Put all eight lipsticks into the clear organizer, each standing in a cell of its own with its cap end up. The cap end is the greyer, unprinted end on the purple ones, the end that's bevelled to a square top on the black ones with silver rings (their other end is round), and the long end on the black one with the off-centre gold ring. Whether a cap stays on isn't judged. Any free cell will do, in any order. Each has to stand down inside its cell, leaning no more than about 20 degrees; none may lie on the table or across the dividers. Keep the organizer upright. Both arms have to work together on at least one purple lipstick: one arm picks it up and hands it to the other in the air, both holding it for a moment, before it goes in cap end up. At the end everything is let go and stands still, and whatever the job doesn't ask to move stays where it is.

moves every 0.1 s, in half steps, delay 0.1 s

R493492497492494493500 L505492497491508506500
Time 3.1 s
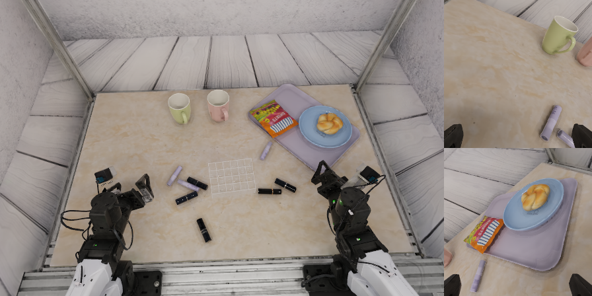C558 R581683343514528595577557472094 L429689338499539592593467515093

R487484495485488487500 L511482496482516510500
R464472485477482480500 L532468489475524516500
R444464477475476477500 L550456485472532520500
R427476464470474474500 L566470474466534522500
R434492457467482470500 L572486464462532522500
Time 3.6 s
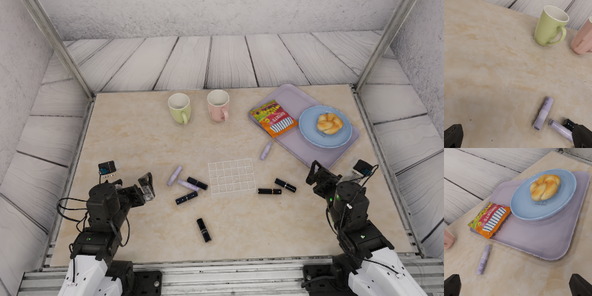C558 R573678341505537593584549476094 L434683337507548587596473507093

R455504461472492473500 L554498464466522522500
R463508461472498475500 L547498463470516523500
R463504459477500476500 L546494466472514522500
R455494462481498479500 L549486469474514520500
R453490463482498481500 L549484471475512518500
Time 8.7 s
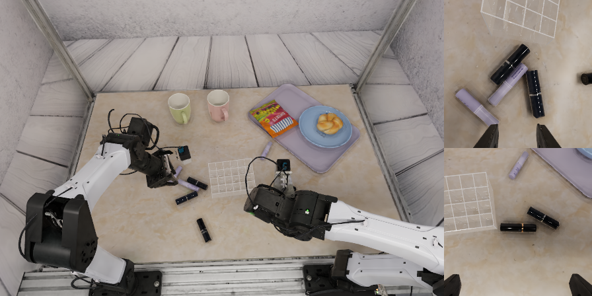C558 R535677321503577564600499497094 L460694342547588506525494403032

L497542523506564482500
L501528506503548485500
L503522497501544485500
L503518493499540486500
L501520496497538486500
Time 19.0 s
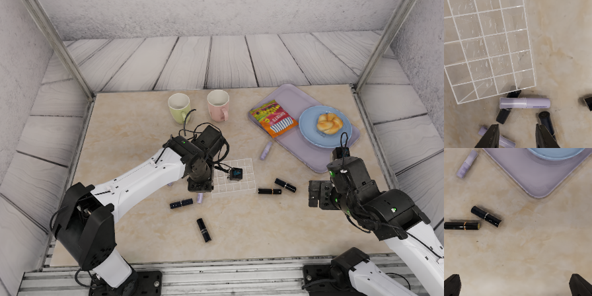C558 R569670322503582557600499496094 L485692337515597519500519402031

L489498504509442484500
L488500502509442484500
L488500502508440482500
L489500504508440482500
L489500506508440482500
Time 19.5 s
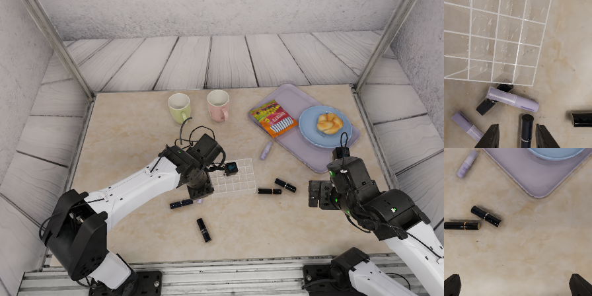C558 R569670322503582557600499496094 L483695335514596523534517407031

L489500506509440484500
L489502506511440483500
L489502506511440483500
L487502507511440483500
L488502511511440483500
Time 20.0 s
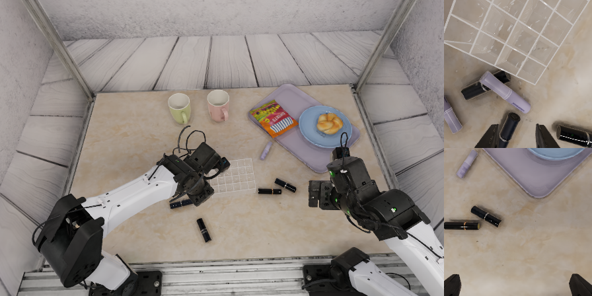C558 R569670322503582557600499496094 L480698333512596527564513424031

L490502510511440483500
L490504510511440483500
L490502512511440483500
L490502512511438483500
L493496514512454487500
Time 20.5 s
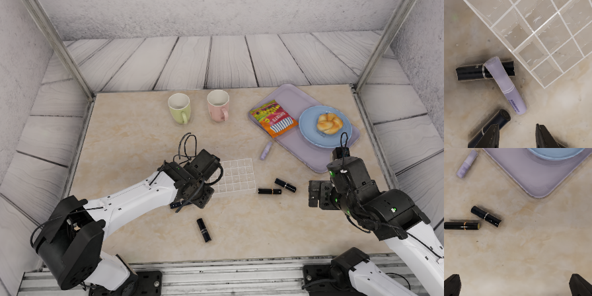C558 R569670322503582557600499496094 L479702332508595530586508449031

L493498514512454487500
L493500514510452488500
L493502514510454490500
L493502514510458490500
L492502512509470494500
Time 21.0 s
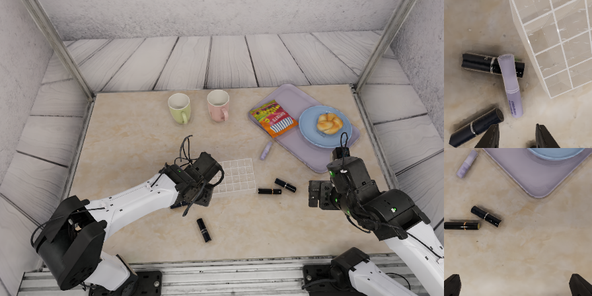C558 R569670322503582557600499496094 L479703332506594532597502474031

L490502510508480498500
L492500510508488500500
L492502510509494502500
L492502510509496502500
L492502510509496502500
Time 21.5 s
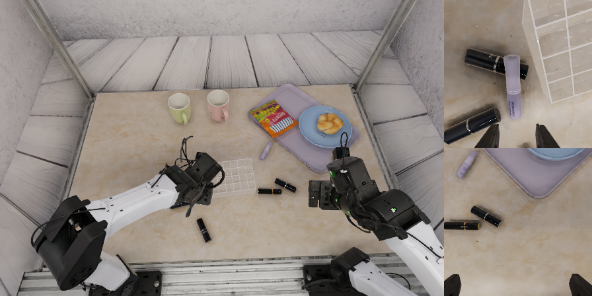C558 R569670322503582557600499496094 L479703332506594534599500483031

L493500508507496503500
L497496507
L499496504
hold
hold
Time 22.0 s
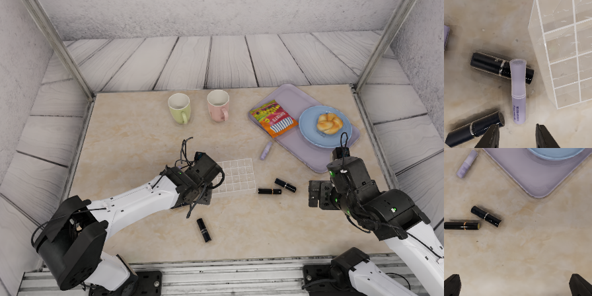C558 R569670322503582557600499496094 L478703333504593537599502485031

hold
hold
L501510496496500499495
L502522491491498498495
L503536497491498498500
L505546503491498498500
